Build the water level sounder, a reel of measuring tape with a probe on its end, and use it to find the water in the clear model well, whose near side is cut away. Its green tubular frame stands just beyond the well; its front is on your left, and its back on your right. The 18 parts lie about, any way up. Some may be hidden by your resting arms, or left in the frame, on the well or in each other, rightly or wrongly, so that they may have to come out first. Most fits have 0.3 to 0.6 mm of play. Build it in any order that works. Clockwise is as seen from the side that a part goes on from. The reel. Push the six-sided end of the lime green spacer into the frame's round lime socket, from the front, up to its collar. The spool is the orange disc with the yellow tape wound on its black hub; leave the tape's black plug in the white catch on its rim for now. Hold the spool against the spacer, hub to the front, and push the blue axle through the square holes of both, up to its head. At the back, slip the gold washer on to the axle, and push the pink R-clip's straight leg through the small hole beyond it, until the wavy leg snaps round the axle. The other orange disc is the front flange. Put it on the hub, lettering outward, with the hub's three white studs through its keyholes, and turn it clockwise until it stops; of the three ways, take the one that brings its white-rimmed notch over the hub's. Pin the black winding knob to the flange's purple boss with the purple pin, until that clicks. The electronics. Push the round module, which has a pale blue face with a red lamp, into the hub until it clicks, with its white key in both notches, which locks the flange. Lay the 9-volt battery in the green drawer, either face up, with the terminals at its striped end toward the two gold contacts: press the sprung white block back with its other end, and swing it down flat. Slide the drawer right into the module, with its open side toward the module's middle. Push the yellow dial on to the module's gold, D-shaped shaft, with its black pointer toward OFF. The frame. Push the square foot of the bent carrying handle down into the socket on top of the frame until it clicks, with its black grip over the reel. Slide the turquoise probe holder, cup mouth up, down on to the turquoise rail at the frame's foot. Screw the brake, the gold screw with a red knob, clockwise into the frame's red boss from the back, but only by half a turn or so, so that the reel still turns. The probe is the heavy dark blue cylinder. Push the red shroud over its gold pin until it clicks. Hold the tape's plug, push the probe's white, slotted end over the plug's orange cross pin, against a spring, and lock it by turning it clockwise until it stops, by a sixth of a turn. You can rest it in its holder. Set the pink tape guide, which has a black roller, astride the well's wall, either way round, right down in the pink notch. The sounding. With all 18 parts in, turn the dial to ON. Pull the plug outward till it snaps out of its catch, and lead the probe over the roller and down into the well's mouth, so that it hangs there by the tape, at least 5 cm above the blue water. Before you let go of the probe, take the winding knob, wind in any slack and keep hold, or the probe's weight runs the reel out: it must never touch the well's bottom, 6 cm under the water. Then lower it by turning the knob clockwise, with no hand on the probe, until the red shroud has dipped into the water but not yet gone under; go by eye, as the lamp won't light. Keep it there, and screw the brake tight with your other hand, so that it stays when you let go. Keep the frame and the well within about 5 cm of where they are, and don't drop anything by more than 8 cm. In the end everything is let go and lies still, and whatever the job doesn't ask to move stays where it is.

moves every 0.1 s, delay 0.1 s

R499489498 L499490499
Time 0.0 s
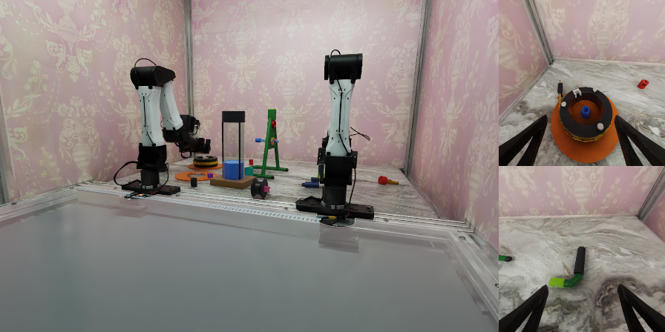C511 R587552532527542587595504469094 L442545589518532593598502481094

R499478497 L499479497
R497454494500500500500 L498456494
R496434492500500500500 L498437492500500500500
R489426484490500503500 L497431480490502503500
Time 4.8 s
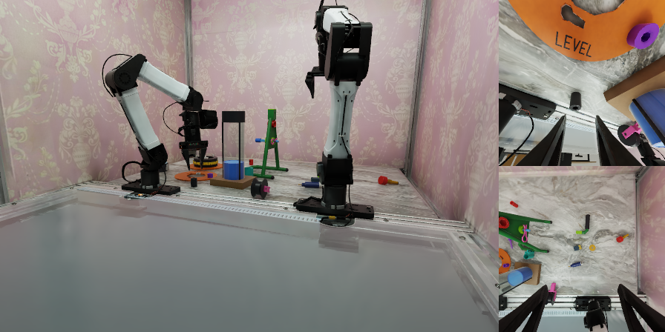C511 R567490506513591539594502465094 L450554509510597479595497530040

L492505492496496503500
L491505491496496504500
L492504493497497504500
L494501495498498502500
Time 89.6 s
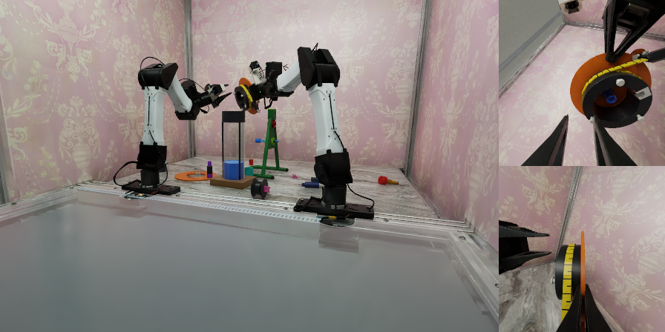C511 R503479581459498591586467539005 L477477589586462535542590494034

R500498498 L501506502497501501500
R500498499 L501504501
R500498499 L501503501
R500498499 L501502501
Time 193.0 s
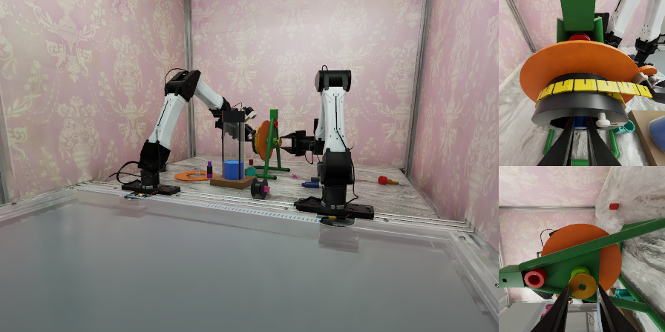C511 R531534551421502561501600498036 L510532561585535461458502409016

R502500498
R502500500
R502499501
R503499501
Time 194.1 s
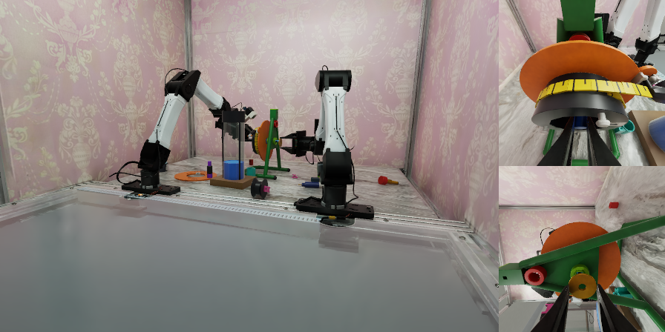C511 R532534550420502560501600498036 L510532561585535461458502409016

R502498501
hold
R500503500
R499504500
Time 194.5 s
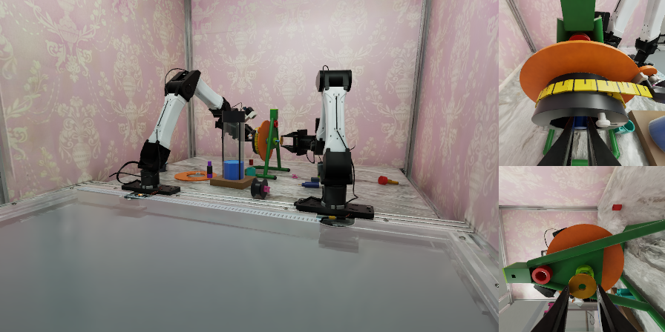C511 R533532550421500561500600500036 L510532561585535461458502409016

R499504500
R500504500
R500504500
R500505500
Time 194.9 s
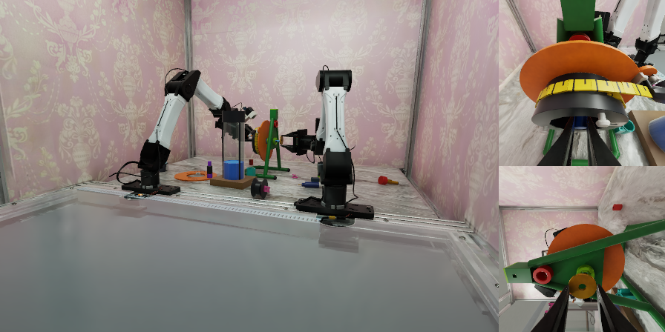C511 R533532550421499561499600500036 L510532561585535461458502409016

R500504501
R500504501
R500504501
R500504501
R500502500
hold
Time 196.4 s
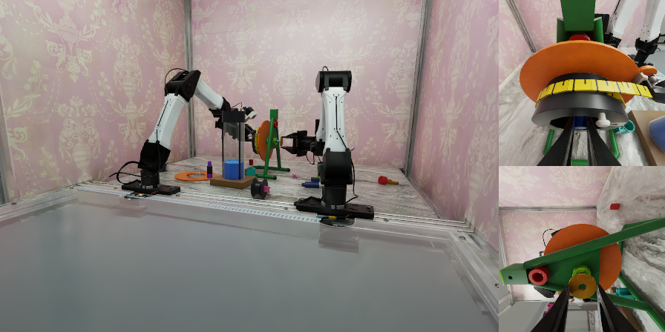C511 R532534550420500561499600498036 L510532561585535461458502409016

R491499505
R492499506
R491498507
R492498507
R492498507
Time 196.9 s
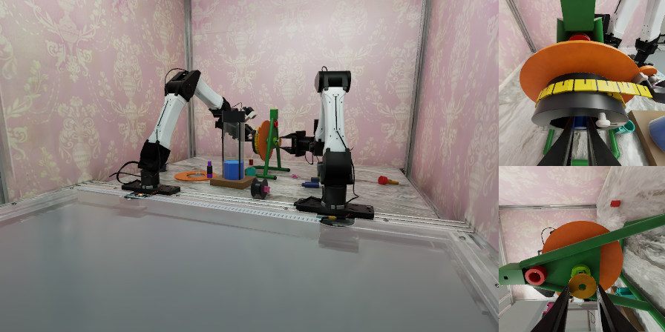C511 R531534550420500560499600498036 L510532561585535461458502409016

R492498507
R492498506
R491498506
R491498506
R492498506
R492498505
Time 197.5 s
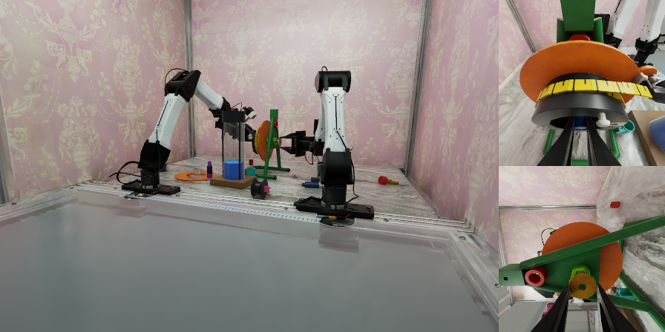C511 R531534551420501560499600498036 L510532561585535461458502409016

R491498505
R491498505
R491498505
R491498505
R491498505
R493498504
R495498503
R497497502
R499497501500499500490
R498497501
R498497501501499500490
R498498501
R498498501
R499498501
R500499502
R500498502
R501498502500500500490
R500497501
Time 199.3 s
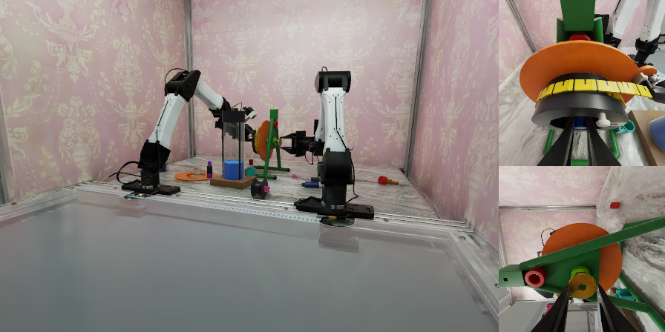C511 R531534551420501560499600498036 L510532561585535461458502409016

R500496501
R499496501
R498496500499500501490
R498496500
R497496499
R497497499
R497497499
R497498499
R498498499
R499499500
R500499501
R500499501
R501498502500500500490
R501497501501500499490
R500496501
R499496501502500499490
R498495500
R498496500
R499497500500500500490
R499497500
R499497500
R499497500
R498497500
R499497500
R499497500
R499497500
R499497500
R499497500
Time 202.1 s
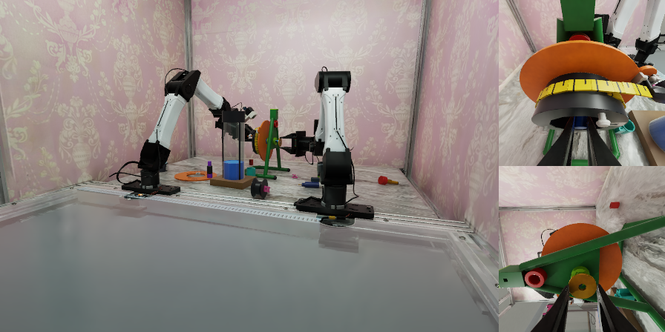C511 R531534551420501560499600497036 L510532561585535461458502409016

R499497500
R499497500
R499498500
R499497500
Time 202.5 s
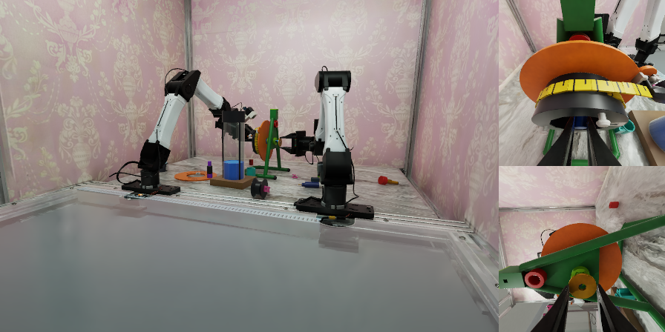C511 R531534551420501560499600496036 L510532561585535461458502409016

R498497500
R498496499500500500490
R498497499
R498498498
R498498499502500500490
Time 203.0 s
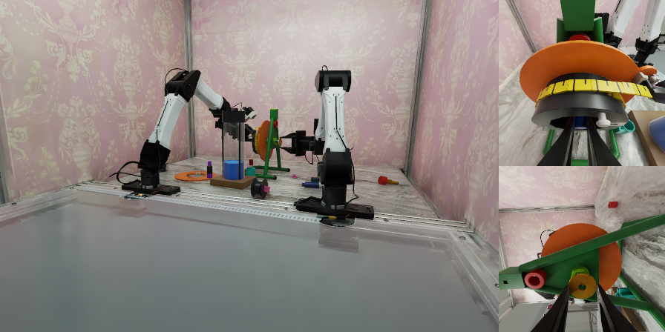C511 R531534551420502560499600495036 L510532561585535461458502409016

R498498499
R498498500
R499498501
R499497501
R499497502
R499496501
R499496501
R498495501501500500490
R498495500
R498496499
R497496498501500501490
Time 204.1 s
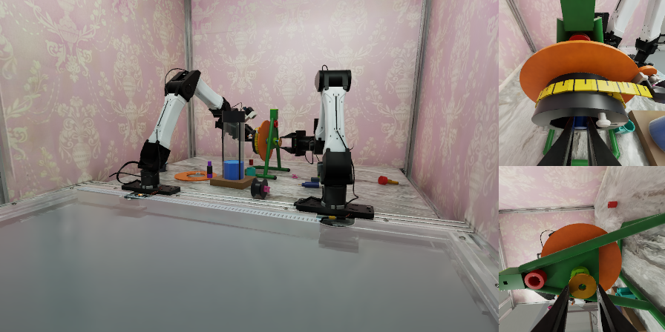C511 R531534551420502560499600494036 L510532561585535461458502409016

R497497498
R497498498
R497499498
R498500499
R498499500
R499498501502500500490
R500498502
R500497502503500500490
R500496502504500499490
R499495502504500499490
R498495501505500499490
R498495500505500499490
R498496500504500499490
R498497500503500500490
R498497500
R498497500
R498497500
R498497500
R498497500
R498497500
R498497499
R498497499
R498497500
R498497500
R498497499
R498497499
R498497500
R499499500501500500490
R500501500500500500490
R502501500
R504501499
R504501499
R504500498
R504500497
R505501497
R505501497
R505501497
R505500497
R505500497
R505501498
R504501498
R502500498
R502501498
R502501498
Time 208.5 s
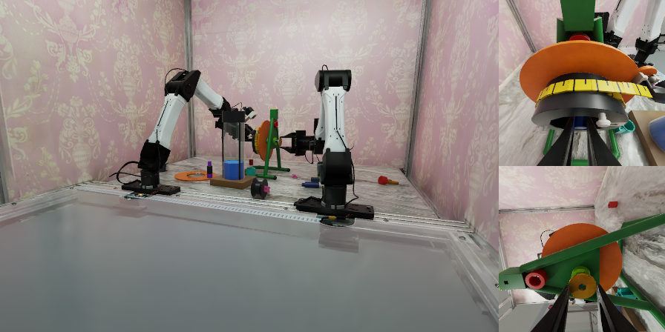C511 R531534551420502560499600495036 L510532561585535461458502409016

R502502498
R502502499
hold
hold
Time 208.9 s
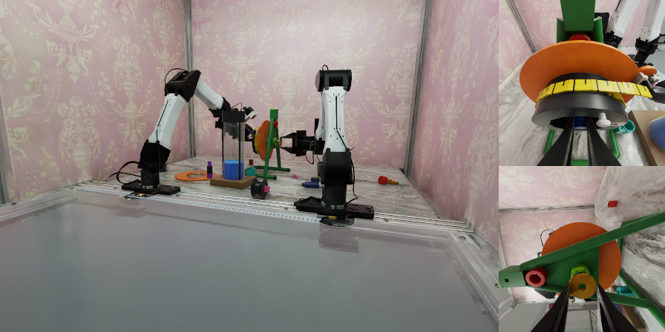C511 R532534550420502560499600494036 L510532561585535461458502409016

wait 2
R502499501
R504497501501500501490
R503497501
R502497501
hold
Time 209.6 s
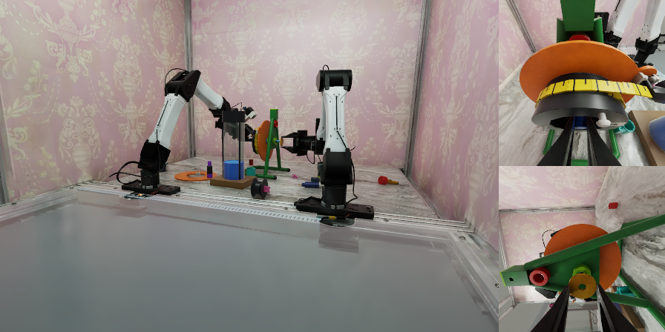C511 R533533550420501561498600496036 L510532561585535461458502409016

hold
hold
hold
R498501502
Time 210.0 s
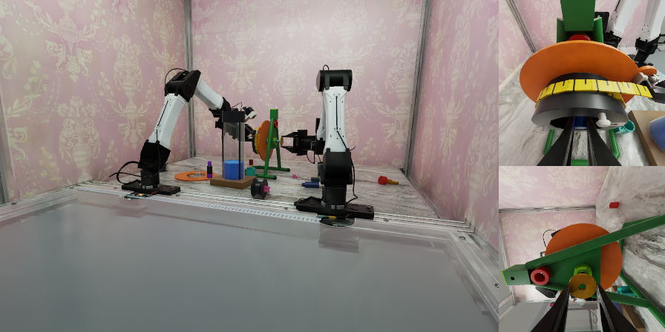C511 R533533550420501560498600496036 L510532561585535461458502409016

R497501502
R495501503
R494500503
R493500504
R492501504500499500490
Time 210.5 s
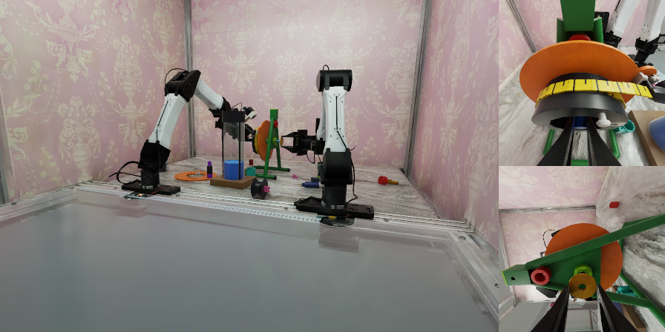C511 R533533550420501560498600496036 L510532561585535461458502409016

R491500505
R492500506
R492501507
R492501508
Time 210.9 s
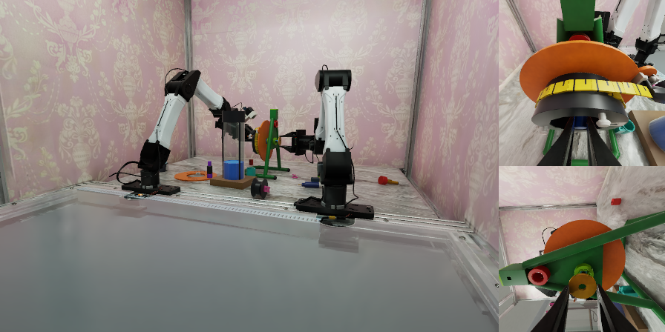C511 R531533550419501559498600496036 L510532561585535461458502409016

R492501507
R492501507
R492501507
R492502507
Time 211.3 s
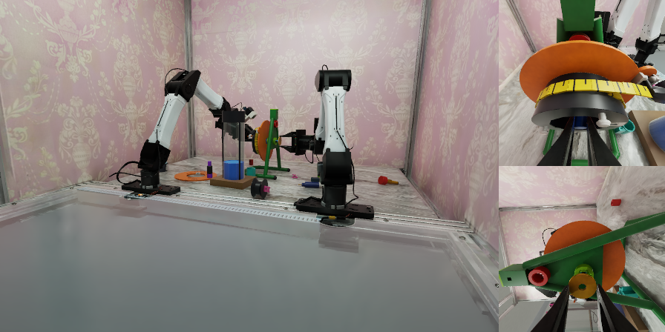C511 R531533550420501559498600496036 L510532561585535461458502409016

R492502507
R492502506
R492502505
R492502505
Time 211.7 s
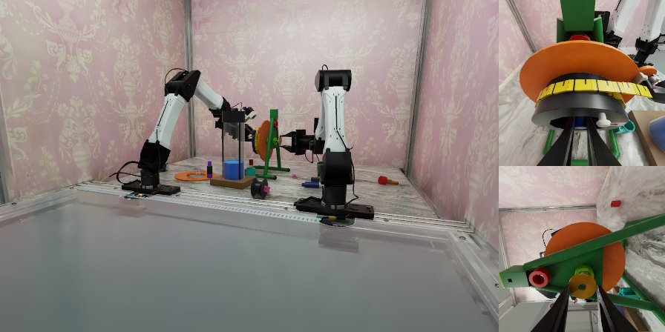C511 R531533551420501560498600496036 L510532562585535461458502409016

R492502505
R492502504
R492502504
R492502504
R492502504
R492502504
R492502504
R494502503
R495502502
R497502502
R498503501
R498503500
R498503500501500499490
R498504501
R498504501
R498504501
R498504502
R499503502
R500503502
R499503502499500500490
R499502502
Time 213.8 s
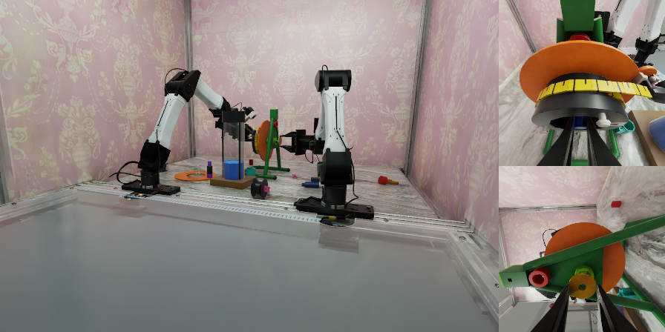C511 R531533551420501560498600497036 L510532562585535461458502409016

R499502502
R498502501498500500490
R498502501
R498502500497500501490
R498503500
R497504499497500501490
R498504500497500501490
R498504500
R498504501
R499504502498500500490
R500503502
R500503502499500500490
R500502502
R500502502500500499490
R499501502
R498501501
R498502501
R498503501498500500490
R498503501
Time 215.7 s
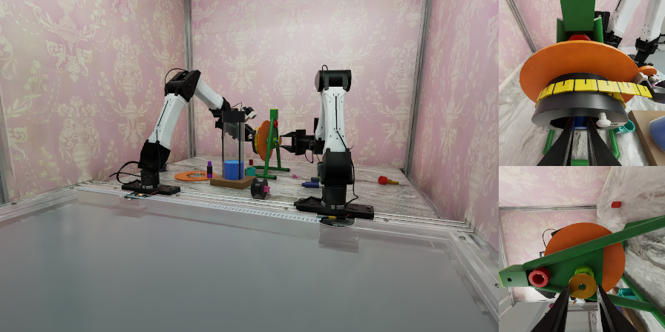C511 R531533551420501560499600497036 L510532562585535461458502409016

R498503501
R498503501
R498503501
R498503501
R498503501
R498503500
hold
R504501497
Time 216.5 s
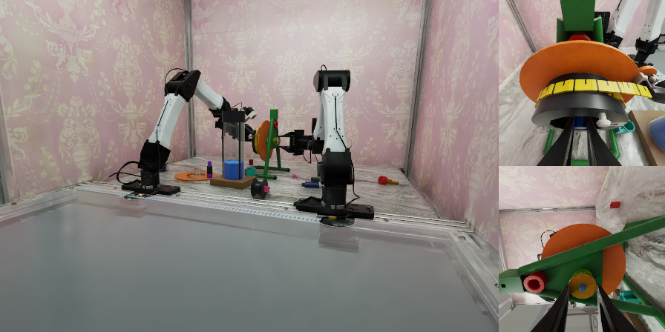C511 R530533552421502561498600495036 L510532562585535461458502409016

R504501497
R504501497
R502501496
R501501496
R500501497
R500501497
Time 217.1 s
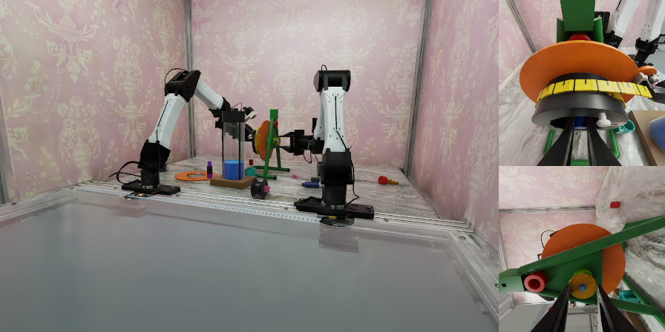C511 R530533552421502561498600495036 L510532562585535461458502409016

R499501497
R499501497
R499501498
R499500498
R496500500
R493500502
R492500503
R491500505500499500490
R491500506
R489500505 L502499498
R486500505500498500490 L503498496500501499490
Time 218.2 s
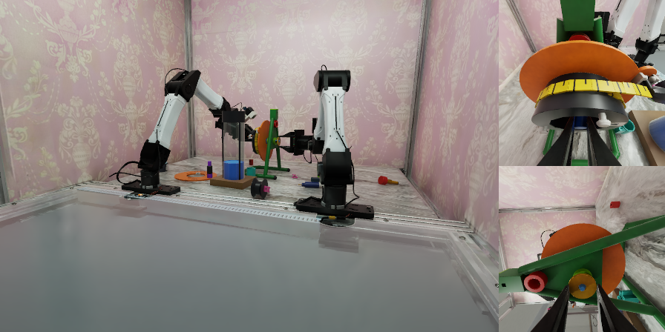C511 R530533552421502561499600496036 L510532562585535461458502409016

R485500504500497500490 L504498494
R487500503500497500490 L504498494
R489500503 L504498494
R490500502 L504498495
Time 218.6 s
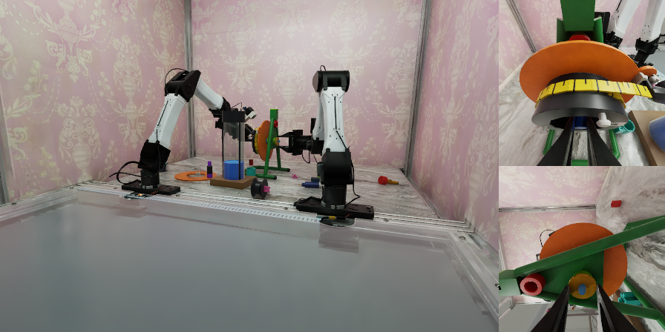C511 R529533553420501560499600496036 L510532561585535461458502409016

R490500502 L504498494
R490500502 L504498494
R490500502 L504498494
R492500501 L504498494
R494500501 L504498495
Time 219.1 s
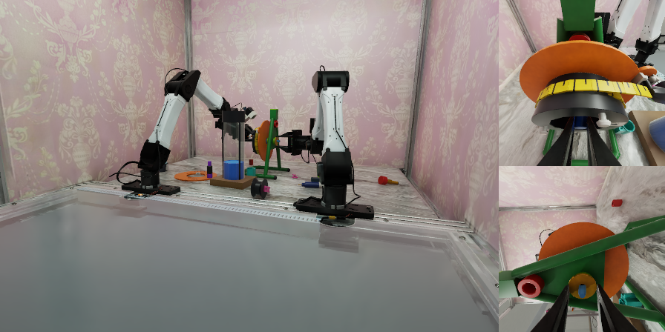C511 R528533553420501560499600496036 L510532561585535461458502409016

R494500501 L504498495
R494500501 L504498495
R494500501 L504498495
R494500501 L504498495
R494500501 L504498495
R494500501 L504498495
R494500501 L504498495
R494500501 L504498495
R494500501 L504498495
R491500500500497500490 L504498495
R488500499500495499490 L504498495
R487500498500495499490 L504498495
R488500499500495500490 L504498495
R488500499499495500490 L504498495
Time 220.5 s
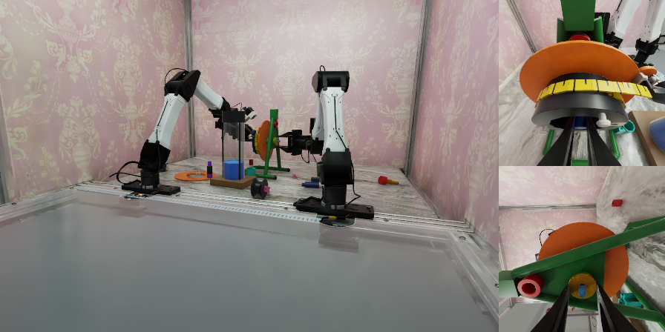C511 R528533553420501560499600497036 L510532561585535462458501409016

R488500499499495500490 L504498495
R488500499499496500490 L504498495
R488500499499496500490 L504498495
R488500499499496500490 L504498495
R488500499499496500490 L504498495
R488500499499496500490 L504498495
R488500499499496500490 L504498495
R488500499499496500490 L504498495
R488500499499496500490 L504498495
R488500499499496500490 L504498495
R488500499499496500490 L504498495
R488500499499496500490 L504498495
R488500499499496500490 L504498495
R491500500500496499490 L502499497
R493501501501496499490 L501500499500500500490
R495501501502497499490 L500500500
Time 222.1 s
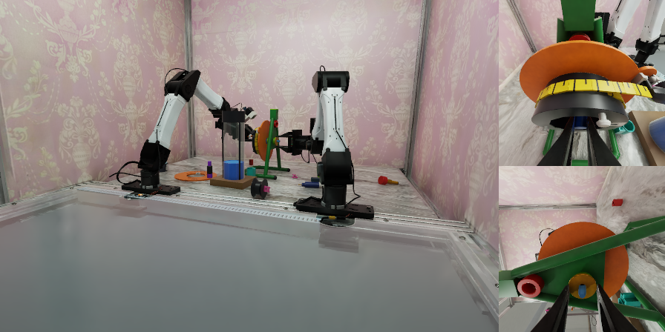C511 R528533553419501559499600497036 L510532561585535462458501409016

R494501501502497499490
R494501501502498499490
R494500501500498500490
R494500501497498501490
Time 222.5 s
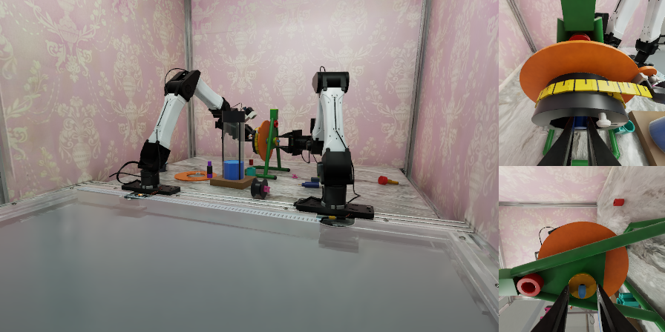C511 R528533553419501558500600499036 L510532561585535462458501409016

R494500501497498500490
R494500501496497499490
R494500501496499499490
R494500501496500500490
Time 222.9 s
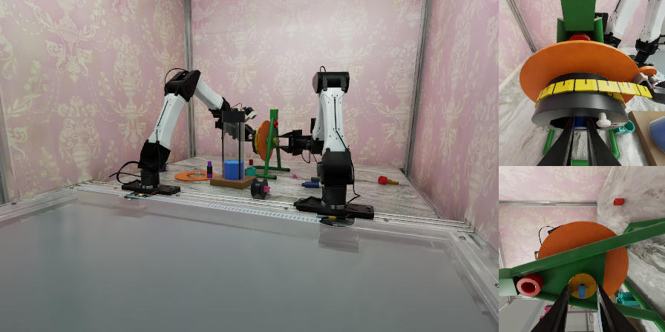C511 R528533553418501557501600499036 L510532561585535462458501409016

R494500501497502501490
R494500501497502502490
R494500501498502503490
R494500501498501504490
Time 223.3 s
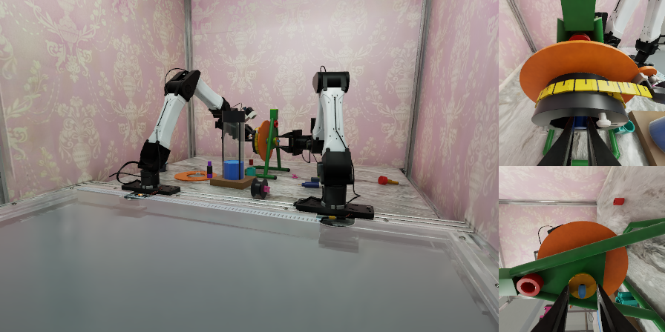C511 R528533553418502557501600499036 L510532561585535462458501409016

R494500501498499504490
R494500501499498503490
R494500501498497501490
R494500501497497499490
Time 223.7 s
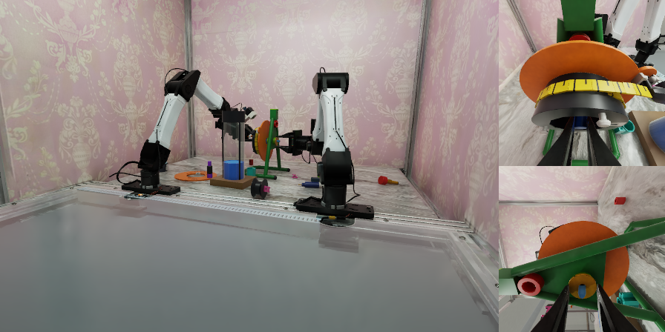C511 R528533553417500556500600499036 L510532561585535462459501409016

R494500501496498498490
R494500501495500497490
R494501501495503498490
R494501501496505499490
